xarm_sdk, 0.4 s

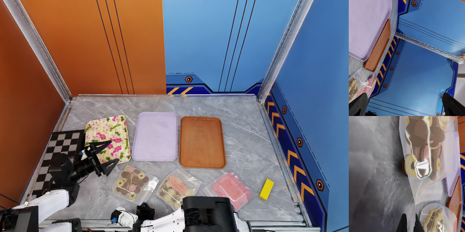R 116 62 32, 80 10 -59, 60 -23 77, 8. L 285 190 167, 62 -78 -7, 31 16 94, 94. Camera -128 -62 881, 64 0 -77, 0 -100 -1
right.set_servo_cartesian([116.0, 61.5, 32.3, 127.7, -14.3, 86.6])
right.set_gripper_position(71)
left.set_servo_cartesian([284.7, 189.8, 166.6, 94.5, 20.2, 39.9])
left.set_gripper_position(850)

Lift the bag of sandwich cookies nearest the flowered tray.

right.set_servo_cartesian([114.1, 56.3, 61.6, 127.5, -12.4, 88.9])
right.set_gripper_position(0)
left.set_servo_cartesian([284.8, 189.8, 166.9, 94.5, 20.1, 39.9])
